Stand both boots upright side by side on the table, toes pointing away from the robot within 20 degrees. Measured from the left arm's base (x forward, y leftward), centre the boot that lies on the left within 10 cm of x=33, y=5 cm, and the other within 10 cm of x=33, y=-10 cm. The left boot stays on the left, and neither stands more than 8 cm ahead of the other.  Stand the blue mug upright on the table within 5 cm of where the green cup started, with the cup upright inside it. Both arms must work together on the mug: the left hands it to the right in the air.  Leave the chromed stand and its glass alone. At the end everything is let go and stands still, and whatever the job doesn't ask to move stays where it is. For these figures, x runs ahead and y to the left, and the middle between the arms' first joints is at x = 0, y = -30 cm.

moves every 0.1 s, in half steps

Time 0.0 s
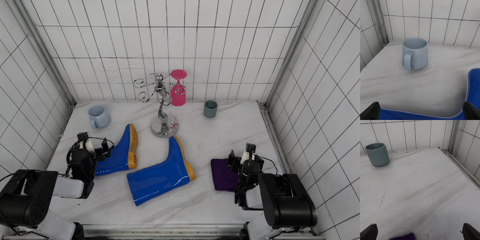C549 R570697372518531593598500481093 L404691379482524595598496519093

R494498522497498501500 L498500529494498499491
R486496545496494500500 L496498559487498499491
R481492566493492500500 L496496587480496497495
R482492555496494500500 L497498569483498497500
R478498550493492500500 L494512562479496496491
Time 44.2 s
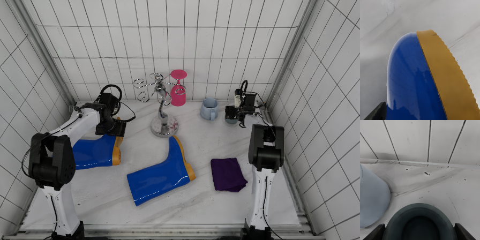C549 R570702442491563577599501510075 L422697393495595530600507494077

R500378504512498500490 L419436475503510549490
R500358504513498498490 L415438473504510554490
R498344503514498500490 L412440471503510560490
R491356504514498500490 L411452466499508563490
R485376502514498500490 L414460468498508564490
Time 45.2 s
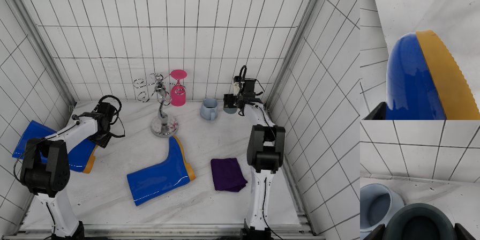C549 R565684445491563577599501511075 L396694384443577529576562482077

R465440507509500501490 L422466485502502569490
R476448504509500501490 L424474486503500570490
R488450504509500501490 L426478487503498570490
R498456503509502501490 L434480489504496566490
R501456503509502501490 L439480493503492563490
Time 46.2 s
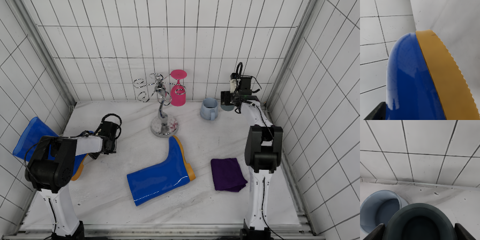C549 R561681446491561578599501510075 L383700381415542531539591482077

R498472499 L476492490498492527490
R498474499 L478508486495492523490
R498480499 L479520485495492520490
R498490499 L480512487493492519490
L480508487496492518490
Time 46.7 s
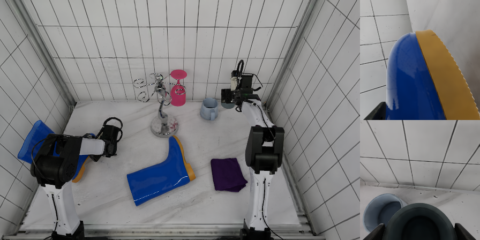C549 R561677446491559580599500510075 L383705381414540531536592483077

R499508502 L481504488496492518490
R500508500 L480504487496492518490
R500508500 L479506485494492517490
R500508500 L480502483494492517490
R500508500 L480500483496492518490
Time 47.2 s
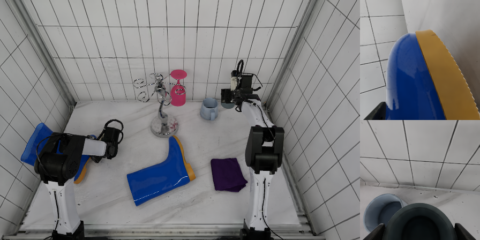C549 R561676446491559580599500510075 L383709381414539531536592484077

R500508500 L480498483494492517490
R500508500 L480504483494494517490
R500510500 L482510484493494515490
R500510500 L483508482493494515490
R501510498 L483508482493494512490
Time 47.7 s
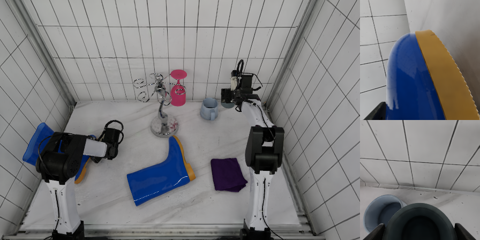C549 R561676446491559581599500510075 L382709382412536531533593484077

R501510498 L484508483494494510490
R501510498 L484508483494494510490
R500508500 L484508483494494510490
R500506500 L486508482493494507490
R500506500 L486508482493494507490
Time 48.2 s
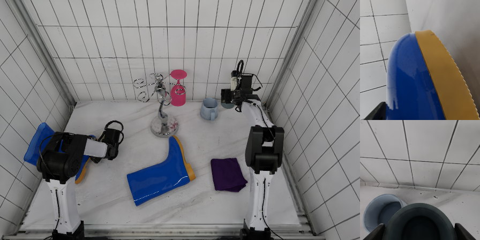C549 R561677446491559580599500510075 L382709382411534531531594484077

R500506500 L487508483494494506490
R500506500 L489506484493496503490
R500506500 L491506488494498501490
R500506500 L495506490493498500490
R500506500 L499506494
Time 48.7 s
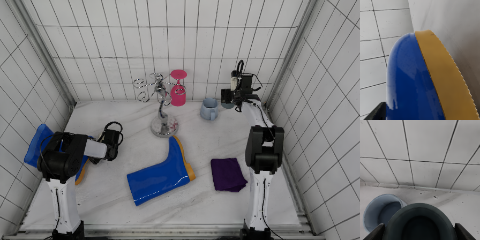C549 R561677446491559580599500510075 L380709380410532529529595485077

R500504500 L499504497
R500504500 L501506498
R500506500 L502504501
R500504500 L502504501
R500504500 L502504501
